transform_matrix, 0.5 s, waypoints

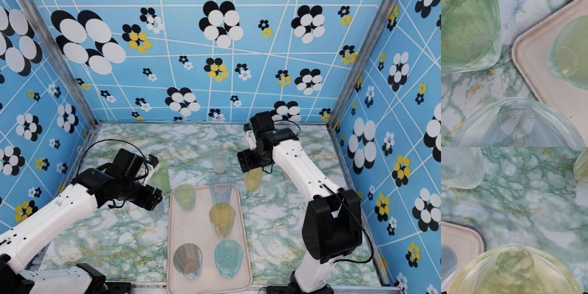R 388 -176 180, 39 15 -91, 36 -93 1, 84. L 268 170 163, 40 -20 -89, -44 -90 0, 84. Camera -132 -79 889, 64 2 -77, 2 -100 -1
right matrix: 0.847 0.358 0.392 0.388 0.328 -0.934 0.146 -0.176 0.418 0.005 -0.908 0.180; gripper: 0.084
left matrix: 0.800 -0.444 0.404 0.268 -0.396 -0.896 -0.201 0.170 0.451 0.001 -0.893 0.163; gripper: 0.084

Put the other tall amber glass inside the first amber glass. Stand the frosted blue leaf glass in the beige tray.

right matrix: 0.658 0.663 0.357 0.274 0.581 -0.749 0.320 -0.129 0.479 -0.003 -0.878 0.307; gripper: 0.079
left matrix: 0.597 -0.732 0.327 0.215 -0.642 -0.681 -0.353 0.088 0.481 0.001 -0.877 0.189; gripper: 0.079
